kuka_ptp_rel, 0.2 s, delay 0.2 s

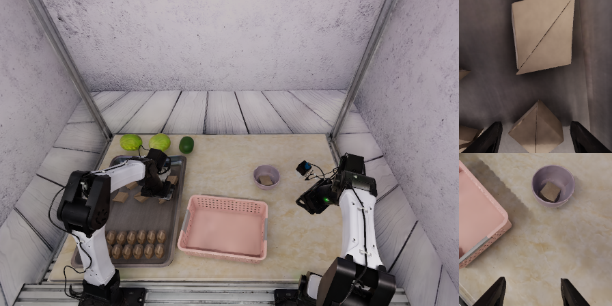R joints -19 70 64 -65 -29 -54, 266 -312 190, 43 37 -82, 64 -77 -1, 55. L joints -13 112 74 -44 1 -3, 375 219 21, 15 -3 -99, -19 -98 0, 68. Camera -166 -79 887, 67 2 -74, 1 -100 -2

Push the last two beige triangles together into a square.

R: GRIP(55.4)
L: PTP_REL {A1 0.75, A2 -2.76, A3 2.02, A4 -4.67, A5 0.10, A6 0.91}
L: GRIP(68.3)
